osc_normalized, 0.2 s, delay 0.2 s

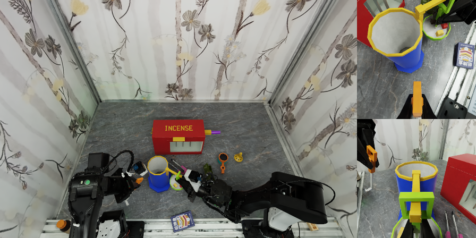R 164 61 143, 48 87 -11, 88 -48 0, 10. L 132 228 177, 30 -53 -79, -88 -48 -2, 13. Camera -123 75 891, 63 -2 -77, -1 -100 1

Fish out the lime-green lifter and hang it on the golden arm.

[0.002, 0.003, 0.006, 0.000, 0.000, 0.000, 0.84, 0.000, 0.000, 0.000, 0.000, 0.000, 0.000, 1.00]
